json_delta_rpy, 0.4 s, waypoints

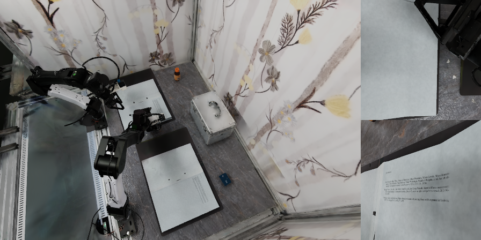R 310 136 58, 58 61 -54, 5 -68 -73, 95. L 162 205 170, 51 -33 -79, 3 -91 41, 73. Camera 229 -466 1012, 20 46 -86, 92 -40 0

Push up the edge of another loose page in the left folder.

{"right": {"position": {"x": 9.7, "y": 30.8, "z": 40.5}, "rotation": {"roll": 2.0, "pitch": 2.2, "yaw": -1.3}, "grip": 1.00}, "left": {"position": {"x": 3.4, "y": 1.4, "z": -2.7}, "rotation": {"roll": -0.4, "pitch": 0.4, "yaw": -1.8}, "grip": 0.77}}
